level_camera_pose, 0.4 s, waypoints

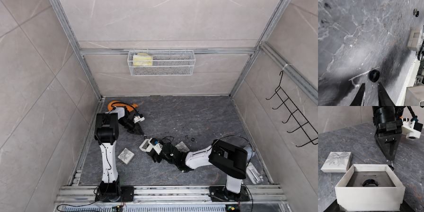R -49 818 352, -75 43 51, 56 -1 83, 68. L -125 873 481, 70 67 -23, 58 -73 -36, 20. Camera 901, 0 76 64, 100 0 0
R488704338425543551556499583068 L469718370570567477558427464020

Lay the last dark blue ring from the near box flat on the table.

R488704338425543551556499583066 L467694359558579480566440454019
